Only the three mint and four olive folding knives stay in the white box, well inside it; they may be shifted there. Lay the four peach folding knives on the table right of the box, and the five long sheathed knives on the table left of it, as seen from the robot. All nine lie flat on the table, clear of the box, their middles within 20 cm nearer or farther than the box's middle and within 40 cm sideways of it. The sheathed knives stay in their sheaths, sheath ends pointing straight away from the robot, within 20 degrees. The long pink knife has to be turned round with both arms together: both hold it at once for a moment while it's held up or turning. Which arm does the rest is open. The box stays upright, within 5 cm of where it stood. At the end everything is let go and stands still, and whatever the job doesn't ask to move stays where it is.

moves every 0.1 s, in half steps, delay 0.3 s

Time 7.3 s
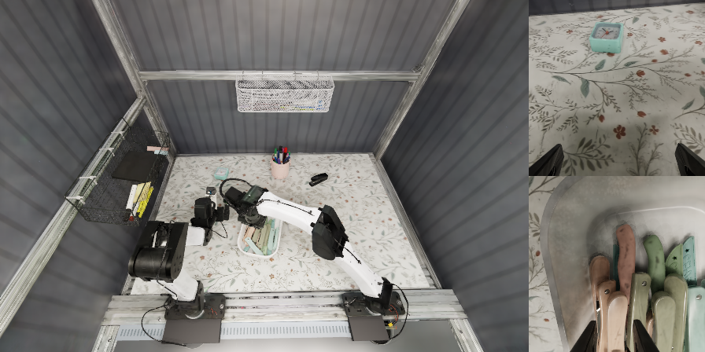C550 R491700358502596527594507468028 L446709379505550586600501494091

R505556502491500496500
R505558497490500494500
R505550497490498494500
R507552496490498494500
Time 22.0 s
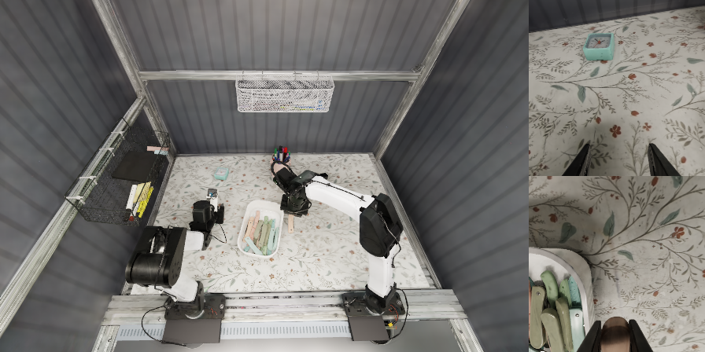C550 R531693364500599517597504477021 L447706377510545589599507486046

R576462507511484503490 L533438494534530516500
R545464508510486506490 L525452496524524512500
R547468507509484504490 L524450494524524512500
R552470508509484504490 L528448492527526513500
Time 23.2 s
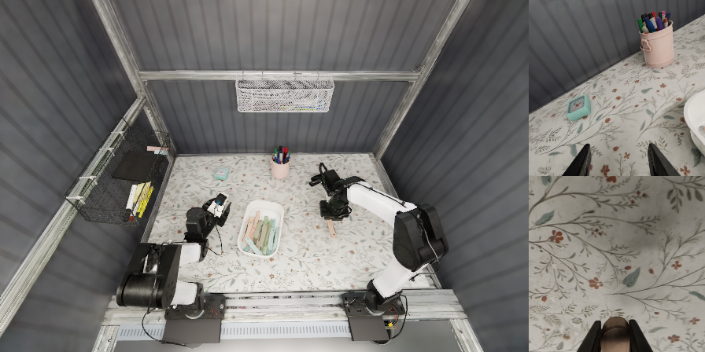C550 R569699361504599512600497492021 L459688373539519590584533457046

R494548531514494504490 L526458472541538521500
R493534533514498504490 L529460469542540523500
R493526533514500504490 L531464465543542525500
R492510532514500504516 L533466460544544524500
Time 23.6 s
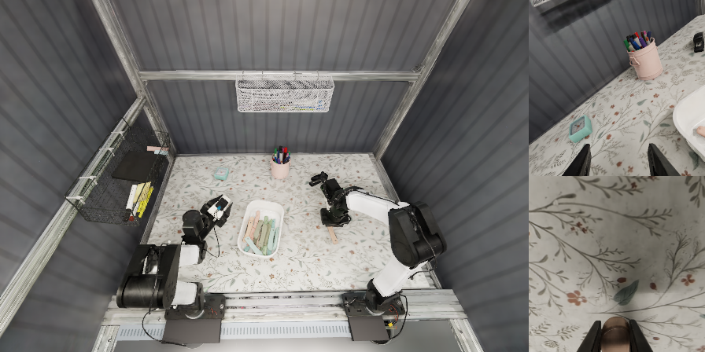C550 R570710359504599513600496498021 L462683371549510587576544452046

R494498526511500503516 L532470458544544524500
R494472523509500504514 L533474455544544524500
R494452519507500505500 L532472454544544524500
R474432519509504504492 L530476454542540523500
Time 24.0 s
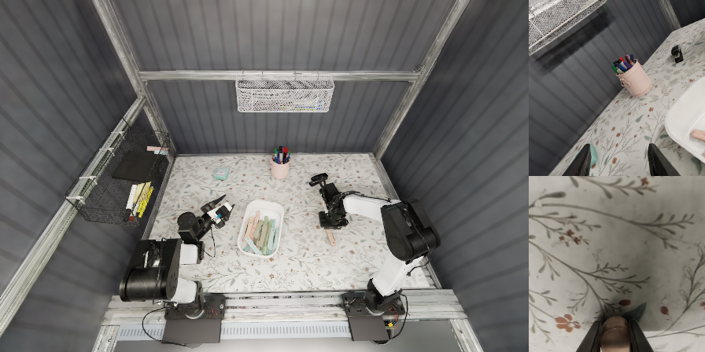C550 R570715360503599515600497499028 L466678368564500577561560449046

R449412523512506505492 L525480457538536520500
R435402528517508507500 L521482464533532519500
R427400521516510505500 L519486467530530518500
R435404514515514503500 L515484469530530518500
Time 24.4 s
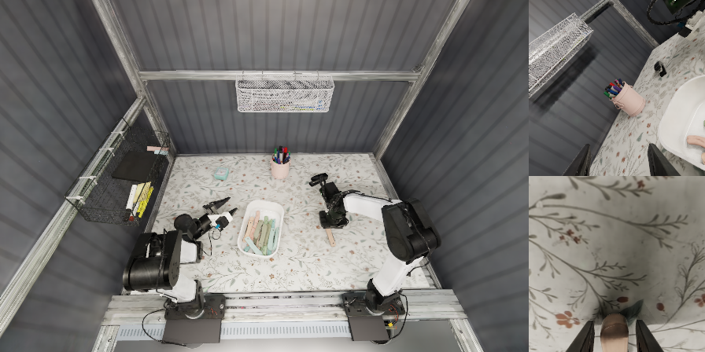C550 R570713361504599514600496499030 L471674363578494562545575451046

R441408513514516501500 L515486474529528516500
R437414513515516503500 L514488475529528516500
R432418513515518503500 L514490475529528516500
R431424512513518502500 L512490476526526515500
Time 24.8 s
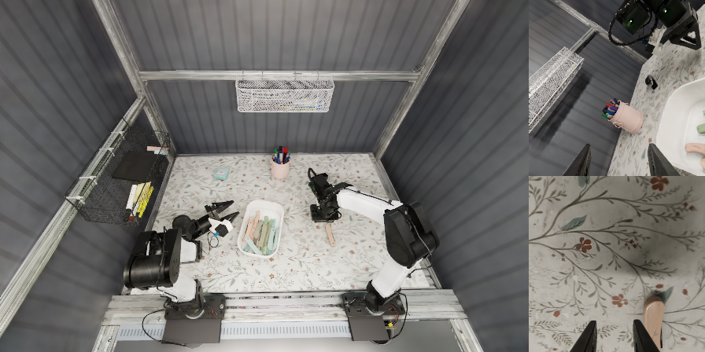C550 R558702363502598519600498499028 L475672357587493548531584456046

R427440512512516501500 L508492485520518512500
R424456511509516500500 L502498492511510508500
R425466508509516500500 L497498499506504503500
R422472510509516500500 L496498502
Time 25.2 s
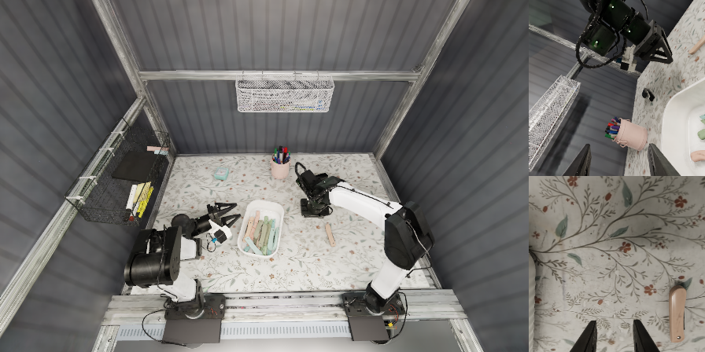C550 R546692363501597525600500496028 L478670353593494535520591464046

R418474512510516502500 L496498505
R419476514513516502500 L494498506
R419478514513516502500 L495498507
R416478513513516502500 L497500506
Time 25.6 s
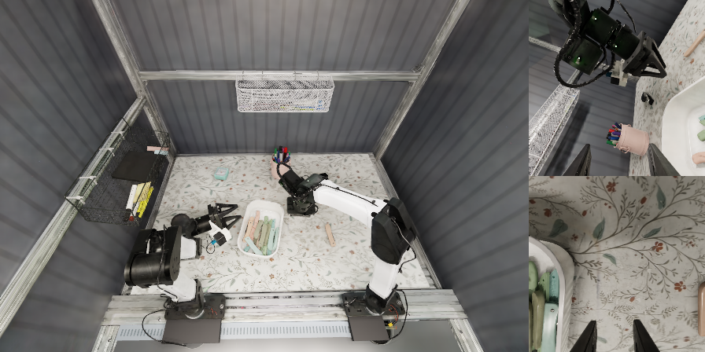C550 R533690363503597526600499493028 L479669352595494532517593467046

R417478515513516502500
R417480515513514502500
R420482511512514501500
R426482510510514502500
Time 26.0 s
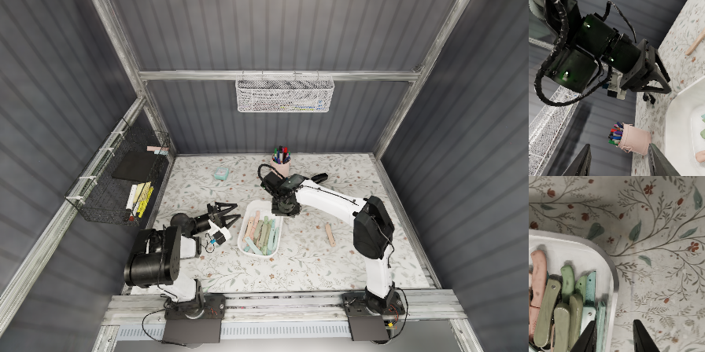C550 R519690364503596529600499490028 L478669352595494532516593468046

R450480508509512500500
R464484505509512500500
R471486509509512500500
R468490508509510500500
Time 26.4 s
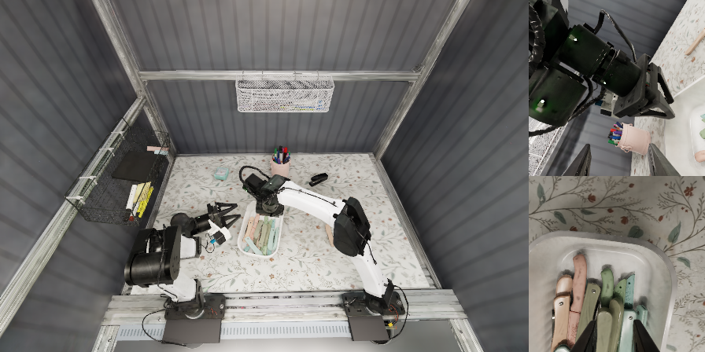C550 R505691365503595531599501488028 L478669352595494532516593468046

R465492507507508501500
R473490505507508501500
R479486507507508501500
R481484508507508501500
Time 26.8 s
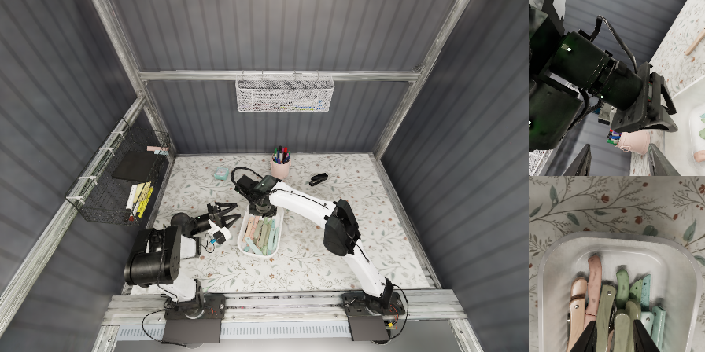C550 R500692365504595532599501485028 L478669352595494532516593468046

R480484506508506502500
R480486506507506501500
R481486503507506501500
R485484506508504502500
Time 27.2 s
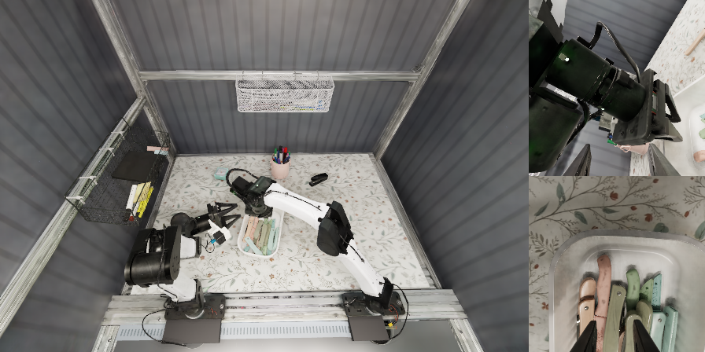C550 R497693365505594532599500484028 L478669353595494532516593467046

R493486504507504501500
R498484505507504501500
R498484505507504501500
R498482505507504501500
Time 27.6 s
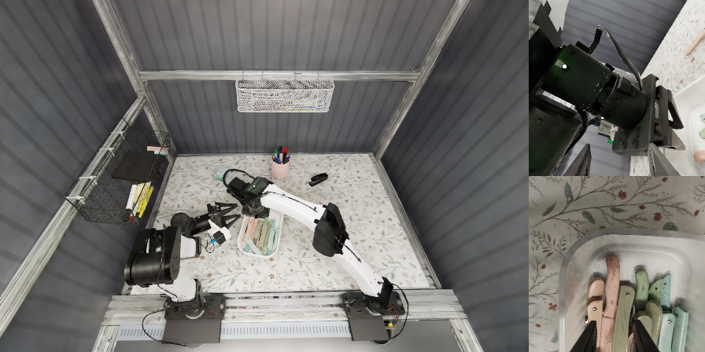C550 R494693365505594533599501483028 L478669353595494532516593467046

R498484505507504501500
R497484504507504501500
R495484503505504502500
R495486503
R497492504
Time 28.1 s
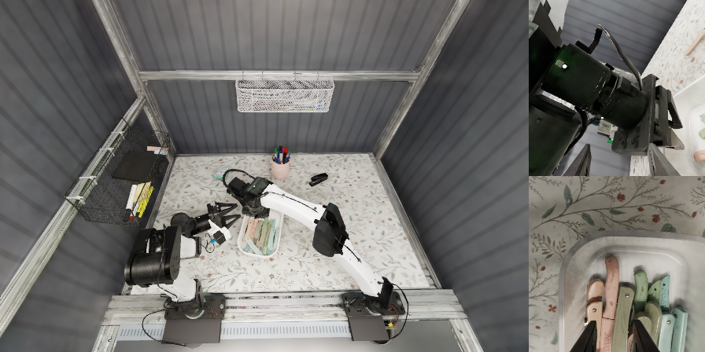C550 R495693366506594534598500482028 L478669353595494532516593467046

R503504501
R504508500
R502508499
R502508499
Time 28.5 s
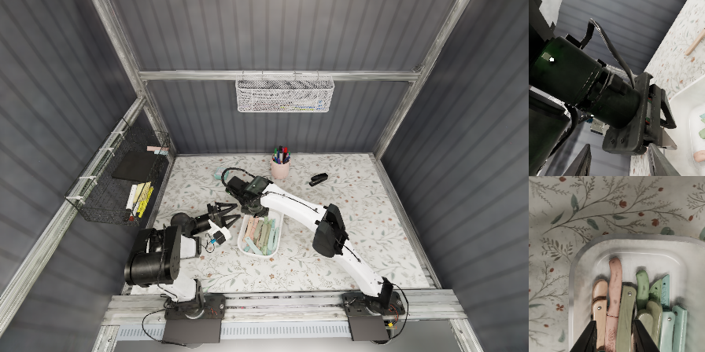C550 R494690366505593536598502481028 L478669353595494532516593467046

R502508499
R502508499
R502504499
R502504499
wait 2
